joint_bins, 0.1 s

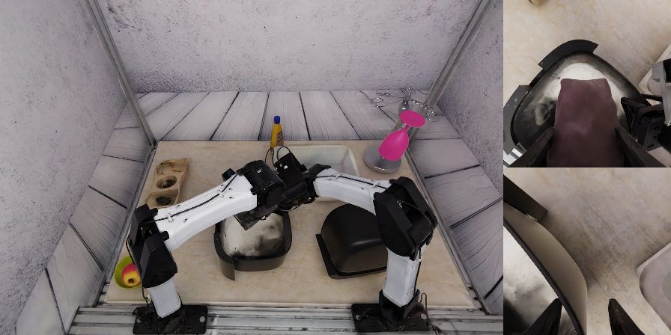R joints 38 108 77 -35 -10 -10, 331 -8 95, 22 38 -90, 77 -63 -8, 44. L joints -58 99 97 -87 -28 -101, 233 79 226, 42 23 -88, 66 -74 12, 53. Camera -176 53 880, 65 2 -76, 0 -100 -3

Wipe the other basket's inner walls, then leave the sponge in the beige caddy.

128 128 128 128 128 128 128 128 128 129 128 128 128 38
